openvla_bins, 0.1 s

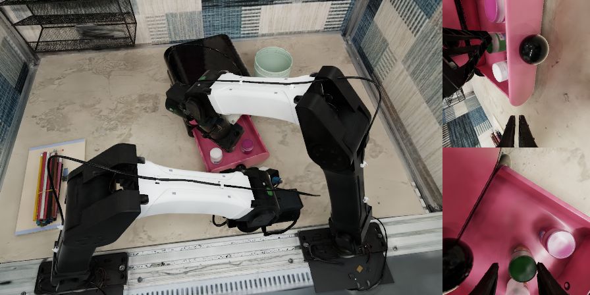R 16 -26 769, 24 23 94, 78 53 -33, 44. L -1 76 692, -28 -28 92, 21 92 34, 5. Camera 714, 0 -51 -86

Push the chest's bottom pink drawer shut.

134 124 117 123 129 130 138 127 125 135 128 128 128 0
